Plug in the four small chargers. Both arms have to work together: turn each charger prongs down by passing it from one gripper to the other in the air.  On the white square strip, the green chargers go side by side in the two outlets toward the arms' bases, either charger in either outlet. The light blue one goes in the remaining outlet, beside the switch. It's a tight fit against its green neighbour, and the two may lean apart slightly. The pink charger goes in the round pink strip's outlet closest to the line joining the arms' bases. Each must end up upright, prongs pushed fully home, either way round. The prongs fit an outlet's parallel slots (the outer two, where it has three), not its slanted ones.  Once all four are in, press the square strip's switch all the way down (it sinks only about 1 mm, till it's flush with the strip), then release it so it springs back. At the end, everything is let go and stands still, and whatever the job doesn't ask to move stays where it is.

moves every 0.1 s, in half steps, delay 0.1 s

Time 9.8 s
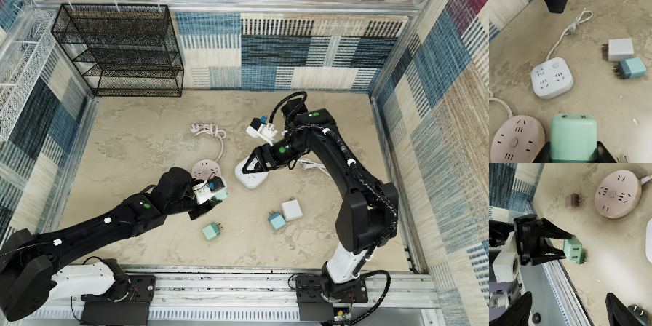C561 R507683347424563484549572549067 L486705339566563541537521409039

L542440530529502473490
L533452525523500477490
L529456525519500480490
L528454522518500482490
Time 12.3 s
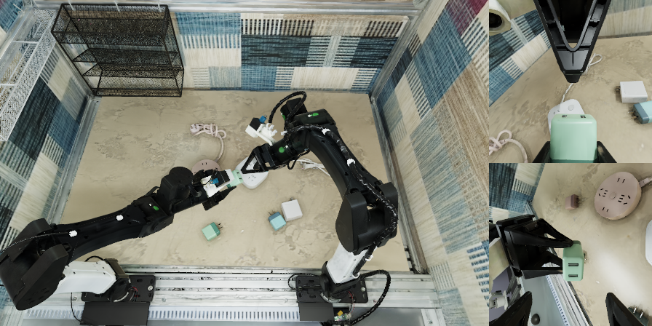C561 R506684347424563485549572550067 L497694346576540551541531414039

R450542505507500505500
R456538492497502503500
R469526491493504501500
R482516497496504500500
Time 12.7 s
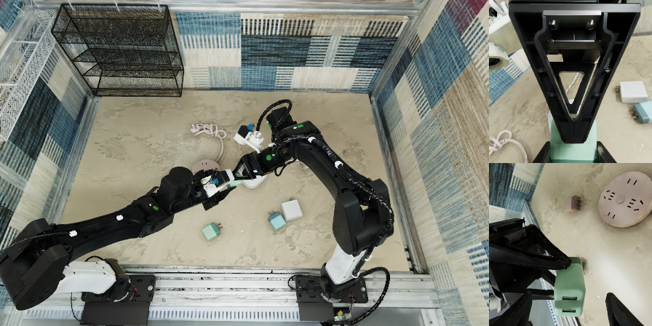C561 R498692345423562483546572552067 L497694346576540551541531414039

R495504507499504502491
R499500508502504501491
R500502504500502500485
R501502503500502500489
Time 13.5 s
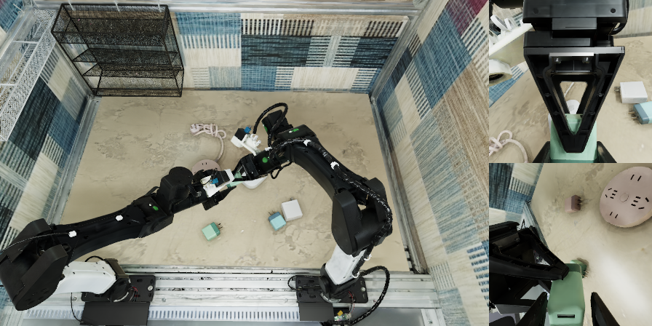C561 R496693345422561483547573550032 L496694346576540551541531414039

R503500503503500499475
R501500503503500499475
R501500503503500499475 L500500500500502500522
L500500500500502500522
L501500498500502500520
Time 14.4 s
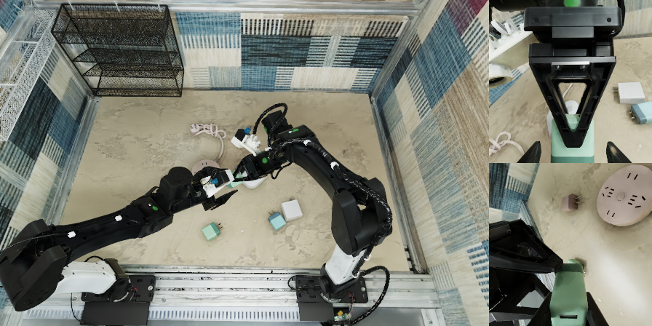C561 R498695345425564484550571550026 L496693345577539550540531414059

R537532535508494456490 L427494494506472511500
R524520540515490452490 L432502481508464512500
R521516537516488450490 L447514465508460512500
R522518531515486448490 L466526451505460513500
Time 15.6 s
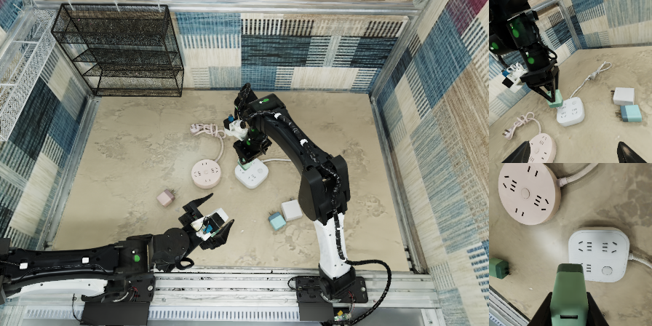C561 R505704366479598497573518567026 L492683321563528573561541432080

R501506518507494477490 L482534508498486510500
R494506526509492478490 L482534506497488512500
R498510514506494481490 L485536505497490512500
R504514506503494482490 L488536504497492512500
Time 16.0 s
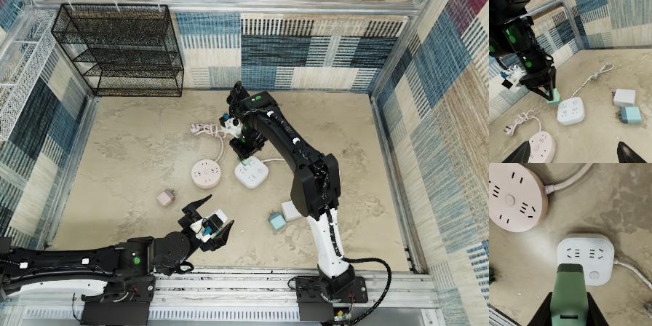C561 R504705371488599502572508569026 L491683321561527575563540434080

R506514500501496483490 L490530502500494511500
R506516500502496486490 L491522501499496508500
R502516501501496487490 L494512500
R503518499501496487490 L497504501
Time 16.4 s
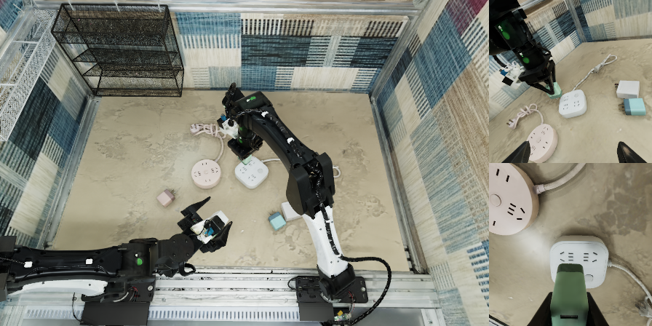C561 R505707372494600503571502570026 L489687321557530576563542435080

R502522501499496487490
R502516501500496489490
R500510500501498492490
hold
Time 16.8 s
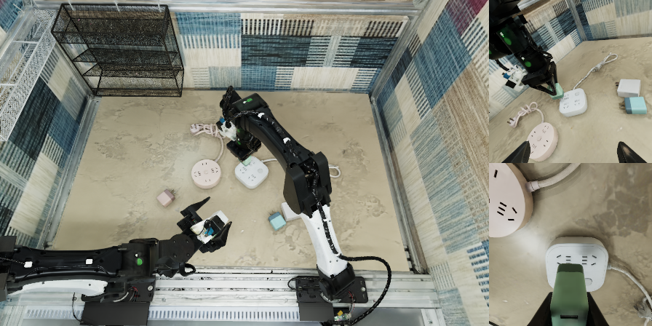C561 R505710372497600503571500571026 L489687321557531576564542435080

hold
R500498496
R500498496
R500498496
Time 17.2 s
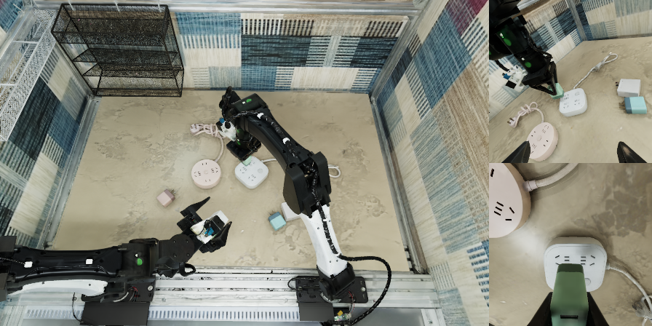C561 R505710373499600504571498571026 L489687321557531576564542435080

R500498496
hold
hold
hold
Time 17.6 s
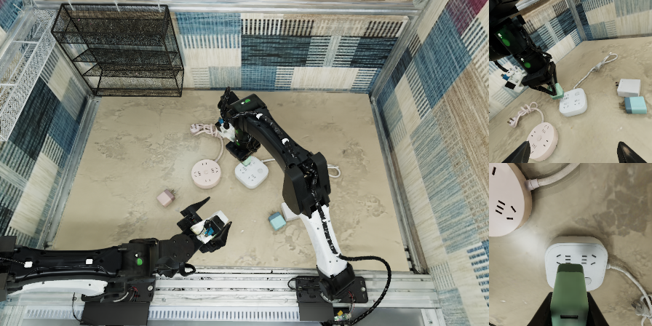C561 R505709372499600504570497571026 L489687321557531576564542435080

hold
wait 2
R499502491495500502490
R498502484490498502490
R500508489491498501490
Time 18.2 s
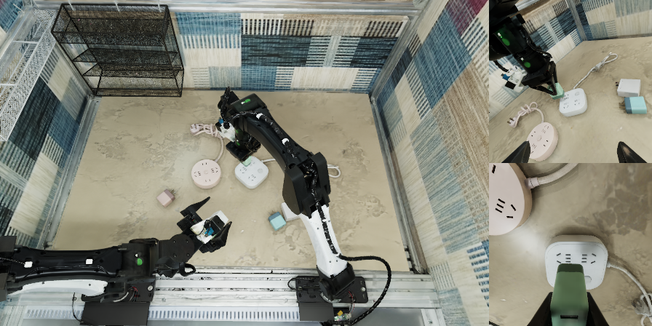C561 R505709372500600503570498571026 L489687321557531576564542435080

R501514498496500500490
R500520500496500498490
R498522499496500498490
R500526500494500498490
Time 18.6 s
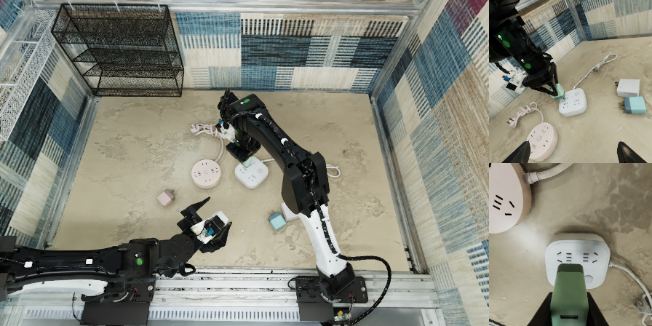C561 R505710371501600502570498571026 L489687321557531576563542435080

R498528499494500498490
R500526500494500498490
R500522500
R500518500496500500490
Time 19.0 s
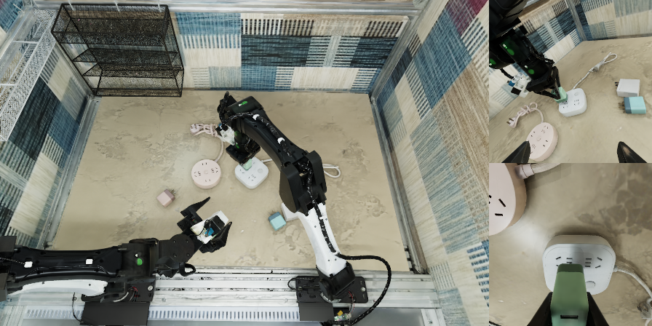C561 R505714371503600498570499571026 L489687321557531576563542435080

R500516500
R501520498494500498490
R501522498
R501522498494500498490
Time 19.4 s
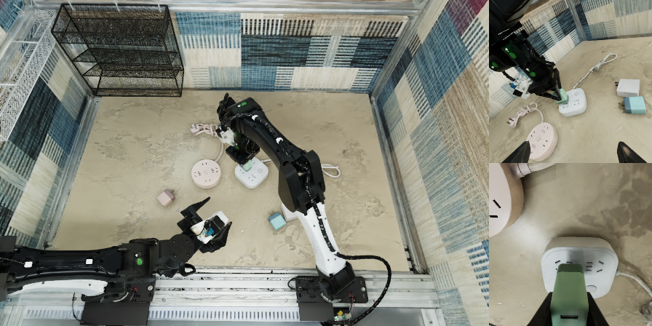C561 R505716371503600497570499572026 L489687321557531576563542435080

R502522496
R502522496494500498490
R502524494494500498490
R505528493494500498490
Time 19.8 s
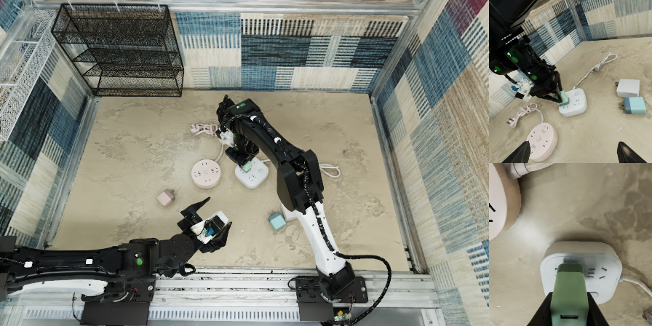C561 R505718371504600496570500572026 L489687321557531576563542435080

R506532492494500498490
R509540489494500498490
R511548485493500497490
R513552484493500497490
R513554484493500497490
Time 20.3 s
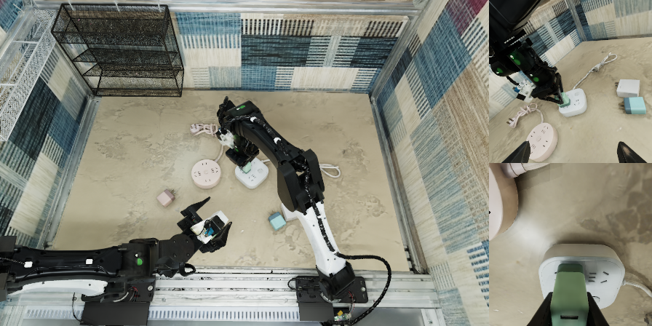C561 R505720371503600497570500572026 L489687321557531576563542435080

R519572475488500493490
R523590471481500488490
R523588471479500487490
R524588469479500487490
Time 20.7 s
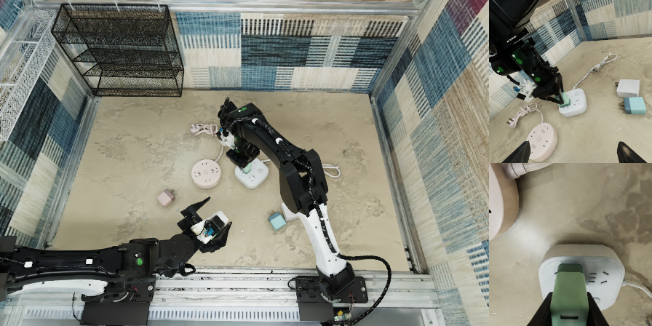C561 R505720371502600499570499572026 L489687321557531576563542435080

R524588469479500487490
R523588471479500487490
R518566477482500490490
R513544484490500494490
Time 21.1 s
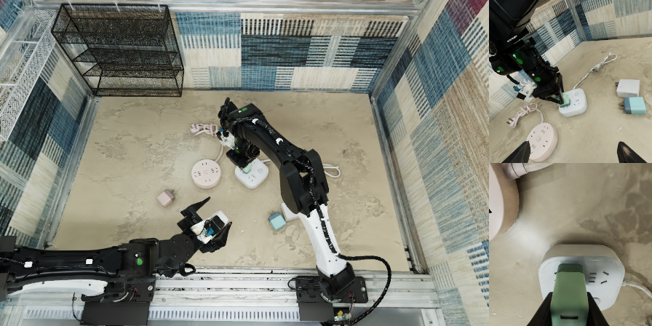C561 R505720371502600500570499572026 L489687321557531576563542435080

R508524490494500498490
R503504497499500502490
R503504497
R503506497
R503506497
R503506497
R503506497
R503506497
R503506497
R503506497
R503504497497500501514
R503502497497500501513
R508496490494500498512
R514492482491500496500
R516478478489500495500
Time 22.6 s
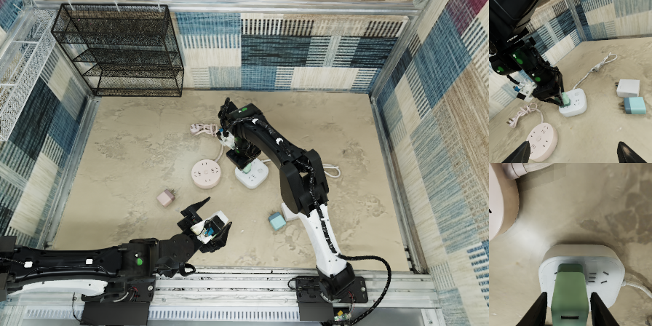C561 R505720371502600499570499572038 L489687321557531576563542435080

R518468477489500495500
R501450503501500503500
R486444524510500508500
R484454528511500509500
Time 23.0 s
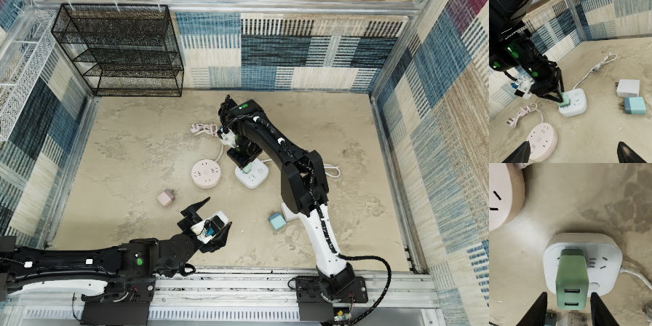C561 R506715370502600499570499572038 L489687321557531576563542435080

R503472499507504505500
R524492462499508502500
R541500437494512498500
R540482434501516503500
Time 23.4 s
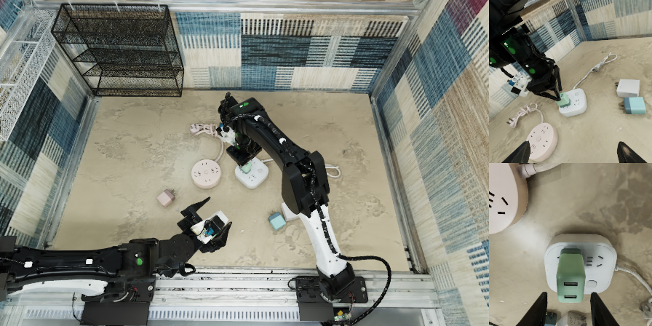C561 R507715368503600498571499571038 L489687321557531576563542435080

R535470441507518505500
R522472462508514508500
R522486457505514504500
R529498447499516502500
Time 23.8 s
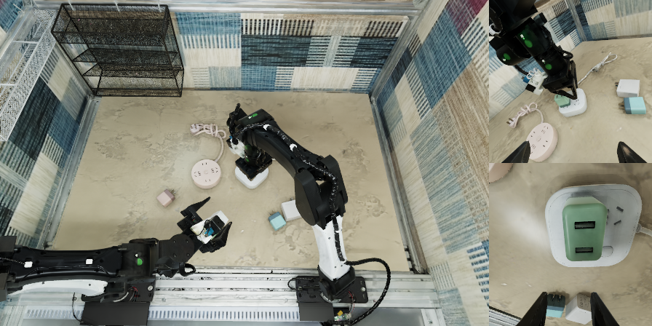C561 R513714358504600496575500566038 L489687321557531576563542435080

R538504429496516498500
R529492445499514502500
R527490446501514503500
R530494443501516503500
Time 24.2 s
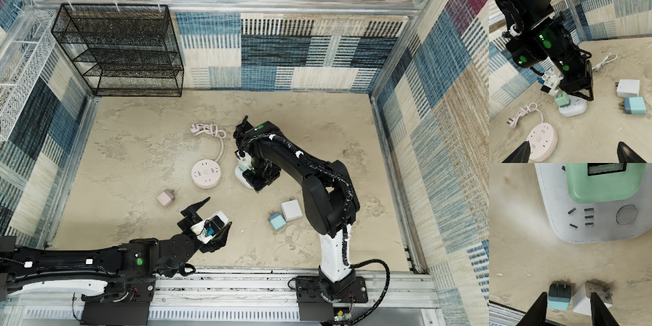C561 R520717348507599491579500562038 L489687321557531576563542435080

R537500433497516501500
R527498446499514502500
R518496456501512503512
R516496461501512503512
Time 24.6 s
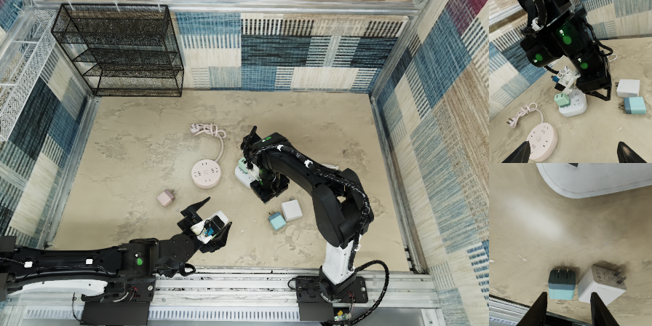C561 R525719339509599488582499557040 L489687321557531576563542435080

R517498459499510502506
R515496465499510502500
R512494470500508504500
R509494473500508504500
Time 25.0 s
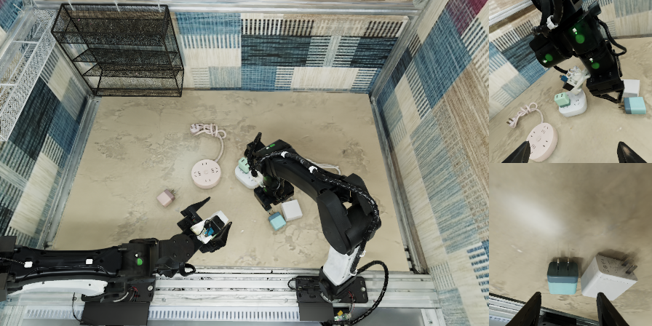C561 R528720334510599487584498554049 L489687321557531576563542435080

R508494475500506504500
R507494477501506503500
R507494477499506502500
R508494475499506502500
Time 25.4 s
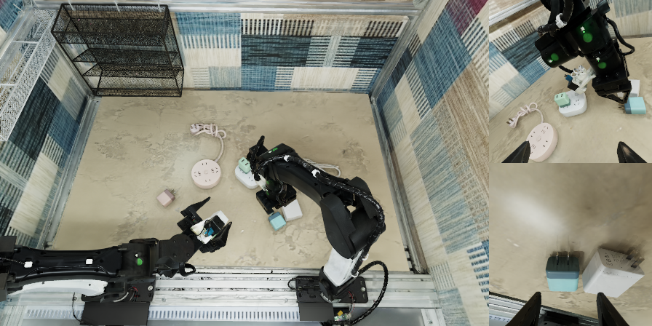C561 R530720331510599486585498552049 L489687321557531576563542435080

R506492481500506504500
R502492484
R500490489
R499492491
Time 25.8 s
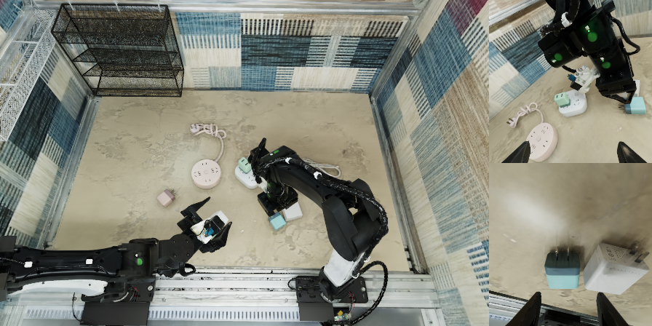C561 R531721330510598486586498551049 L489687321557531576563542435080

R500492489
R500492489
R501492492
R500494496
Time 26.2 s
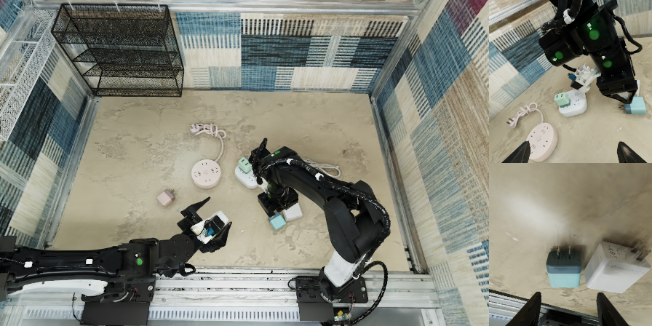C561 R531720329509599486587499550049 L489687321557531576563542435080

R502498496
R502502496
R503502497
hold
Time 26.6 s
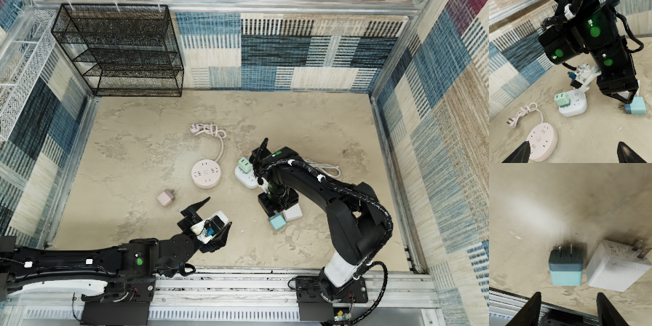C561 R531720329508599487587500549049 L489687321557531576563542435080

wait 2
R496504505
R492508510502498501500 L501500498
R485514515
R479520519504496502500
R476528522504494502500
R474532522504494502500
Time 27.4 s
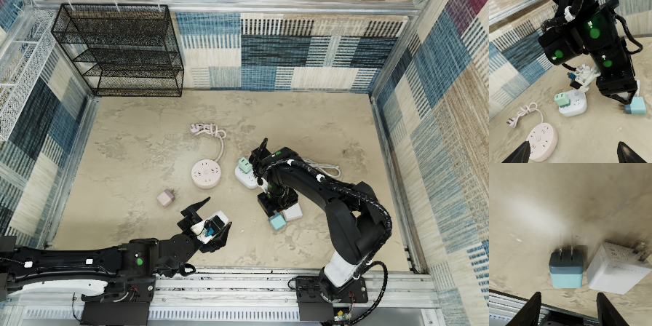C561 R530720330507599487587500550049 L489687321557531576563542435080

R479538519
R485540515
R491544507
R496548500
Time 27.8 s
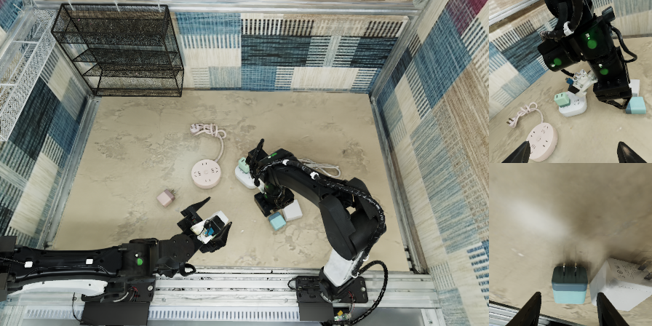C561 R528724331507599489586500551049 L489687321557531576563542435080

R505548489497496497500
R510548480494498493500
R506536485495498496500
R500526496
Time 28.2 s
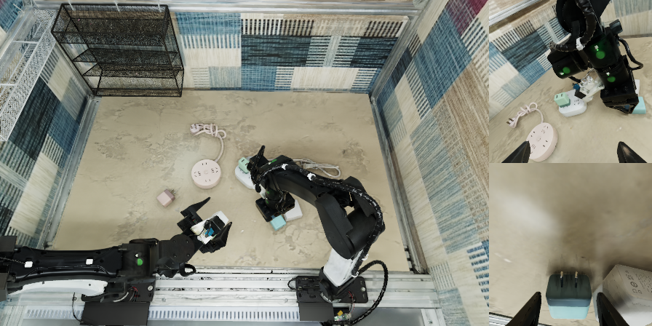C561 R529729328508599487586500551049 L489687321557531576563542435080

R496518505
R496516505
R497516501499498497460
R497516501497498497460
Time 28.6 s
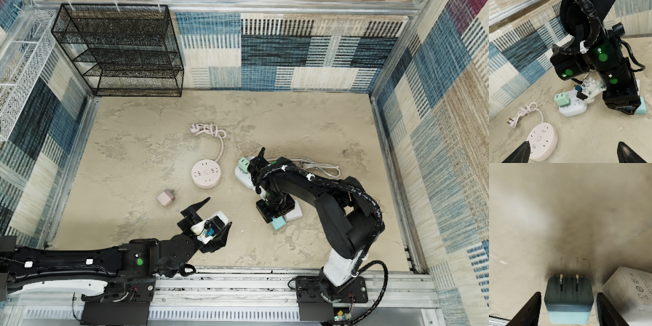C561 R529730328508599487586500551044 L489687321557531576563542435080

R498514499497498497462
R498514499497498497462
R498514499499498497462
R498514499
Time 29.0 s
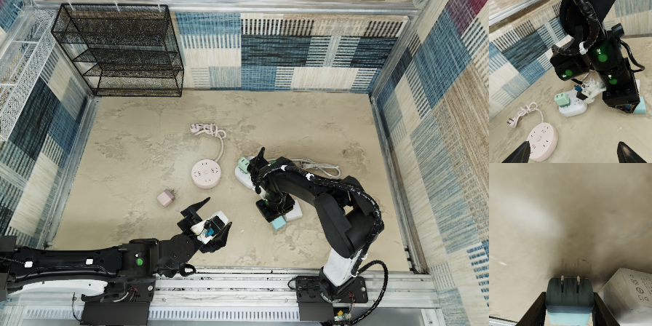C561 R529730328508599487586500551039 L489687321557531576563542435080

R508498486492498492490
R518480473488498488490
R510454470483498493490
R498430473483500499490
R474420489484512513490
R461418495482520518490
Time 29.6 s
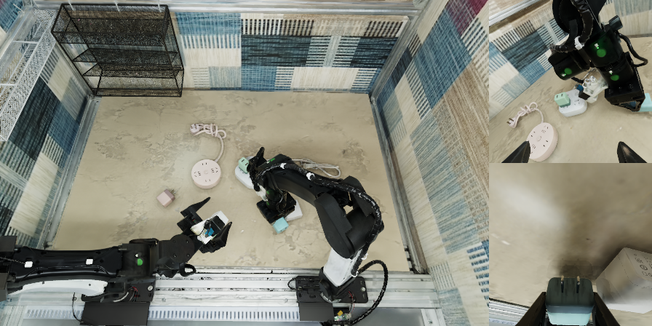C561 R530726325510597480586501551039 L489687321557531576563542435080

R457428495476532521490
R455438494470538520490
R456452492464544520490
R454462492460544518490
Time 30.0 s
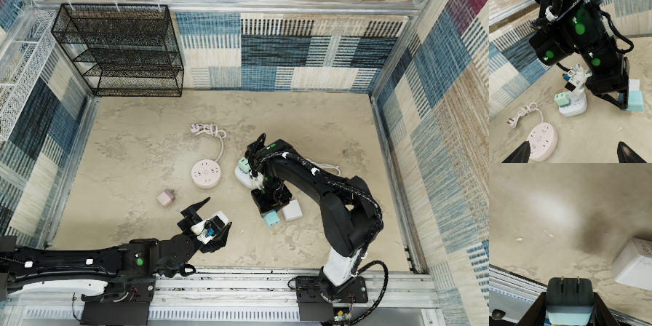C561 R522716327497596473591514539039 L489687321557531576563542435080

R451462493459546520490
R448456496461546521490
R446454499462546523490
R445454501462546523490
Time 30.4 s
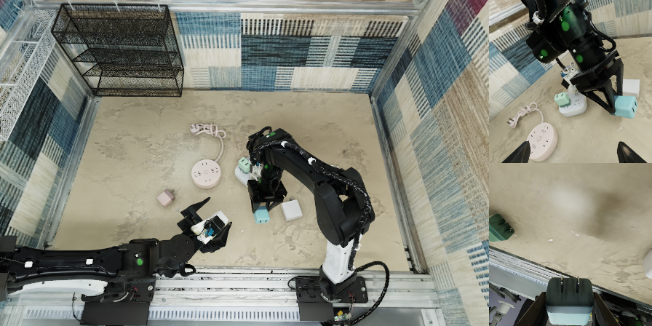C561 R515712328481590460595527516039 L489687321557531576563542435080

R445454503463546526490
R443454507463546526490
R442452509464544529490
R441452512464544529490
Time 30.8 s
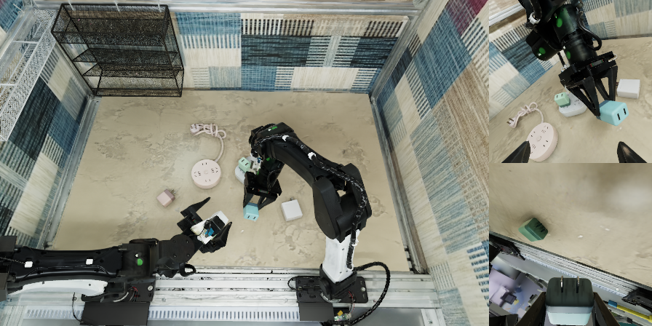C561 R508707329463580454592537491039 L489687321557531576563542435080

R444454514465544527490
R446456516466544525490
R459464515476532521490
R464468513477530519490
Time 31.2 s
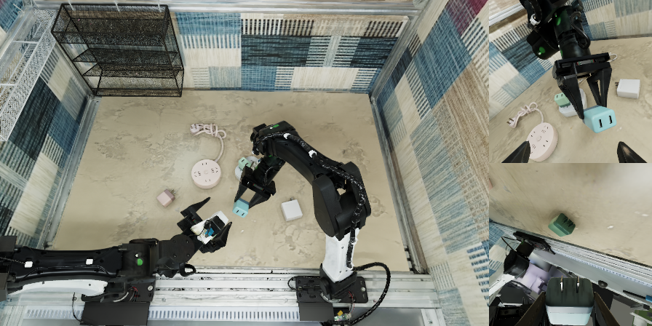C561 R501702330447569451585542467039 L489687321557531576563542435080

R468472510478528517490
R471472507476528516490
R478474506481522514490
R478472506484520513490
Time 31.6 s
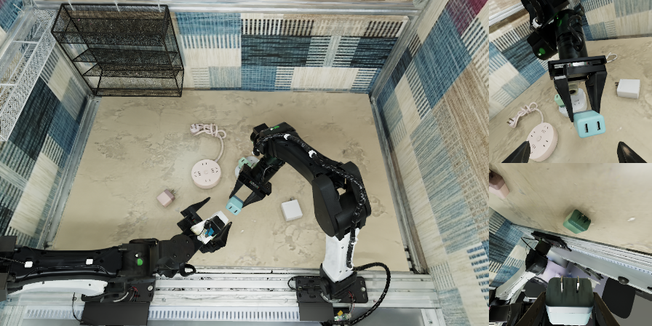C561 R497701330438563452578541453039 L489687321557531576563542435080

R479468504484520513490
R478466502483522515490
R478462502483524515490
R481460503489518515490
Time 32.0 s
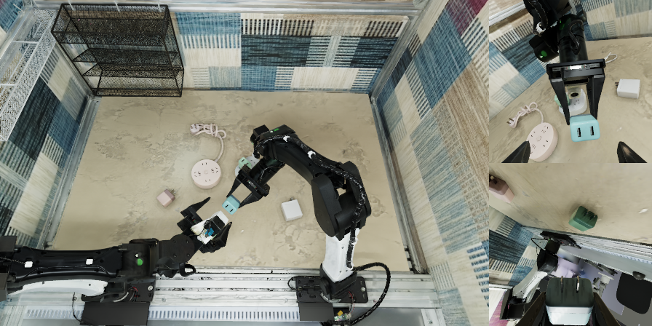C561 R495701330434558452573536442039 L489687321557531576563542435080

R484458506496512516490
R489462506500506515490
R492466503501504513490
R493466501502504512490
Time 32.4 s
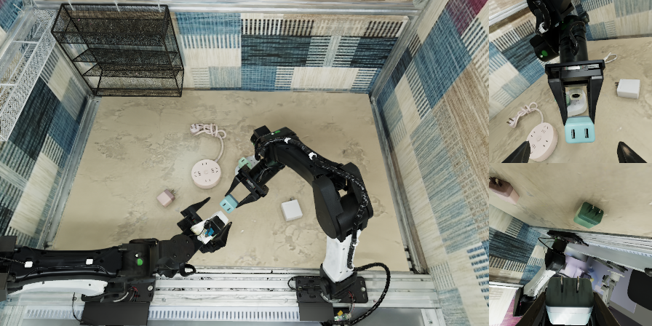C561 R494700331431555454569534437039 L489687321557531576563542435080

R493468501504502512490
R495472502504502510490
R497480501501502507490
R497492501
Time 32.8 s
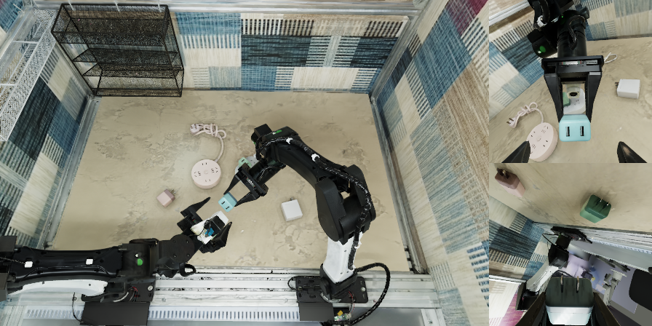C561 R493697331428553455567538436039 L489687321557531576563542435080

hold
hold
hold
hold
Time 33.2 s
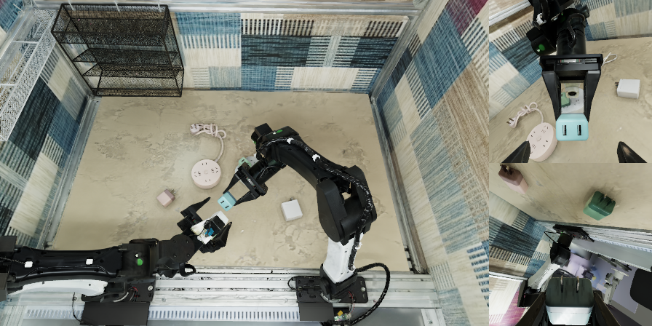C561 R493696331427552455566539436039 L489687321557531576563542435080

hold
L518504520500506489500
L538508539498512478500
L539522553499508487500
L531532552501504498500
L523516529503506499500
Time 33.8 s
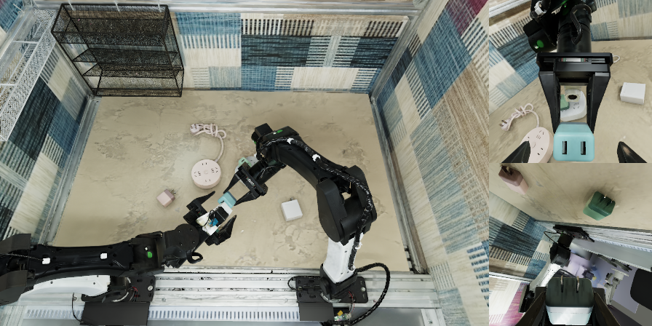C561 R493696331427552455566539436039 L492692328558531576565539435080

L514498514504506495500
L510482506506506492491
L507480503506504492491
L505484504505502493485
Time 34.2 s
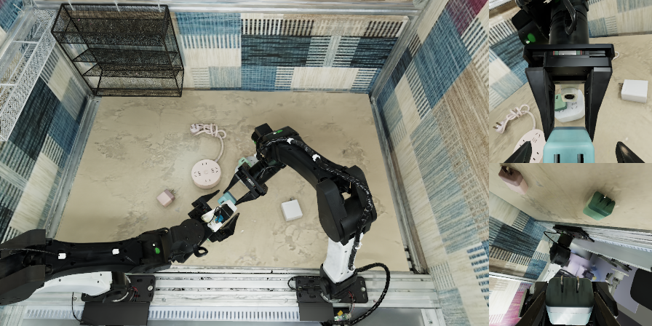C561 R493696331427552455566539436039 L494694330558532575563539433075

L504488506504502495489
L502492505503502497484
L500496504501502498490
L500500500500500500460
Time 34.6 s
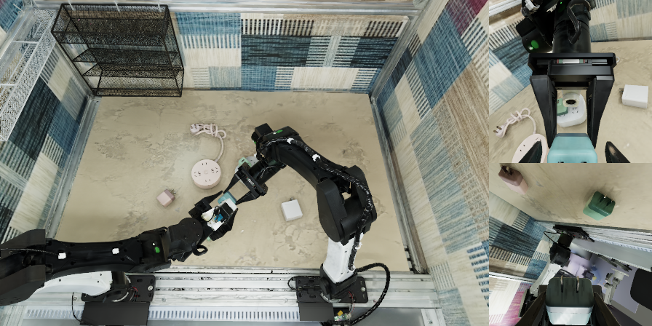C561 R493696331427552455566539436039 L495692330560529575564539434055

L500504500500500500460
L500504500500500500461
L500504500500500500462
R502500501500500500522 L500504500500500500462
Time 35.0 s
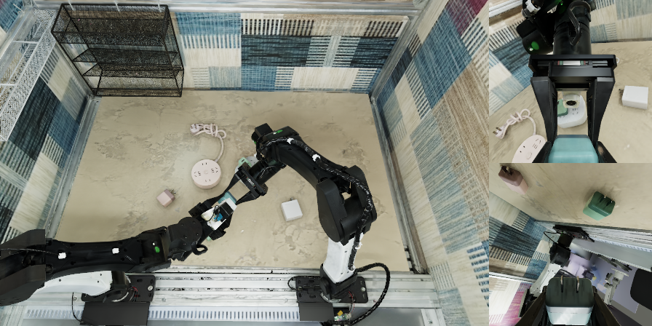C561 R493696331427552455566539436039 L495692330560529575564539434039

R502500501500500500522
R502500501500500500520
hold
R520498515506498496500
